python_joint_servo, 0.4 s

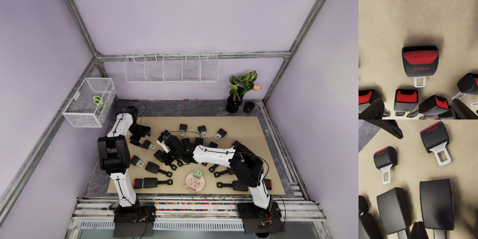R joints 58 120 84 -11 -9 21, 269 176 76, 23 66 -71, 69 -63 -36, 0. L joints 4 115 93 -71 15 -59, 373 282 84, -3 -25 -97, 89 -45 9, 75. Camera -111 69 912, 61 0 -79, -3 -100 -2
right.servo_j([1.013, 2.090, 1.469, -0.188, -0.159, 0.367])
right.gripper.move(0.000)
left.servo_j([0.068, 2.004, 1.630, -1.237, 0.258, -1.029])
left.gripper.move(0.075)

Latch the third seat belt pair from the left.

right.servo_j([1.005, 2.087, 1.465, -0.170, -0.133, 0.378])
left.servo_j([0.059, 2.038, 1.638, -1.179, 0.213, -1.047])
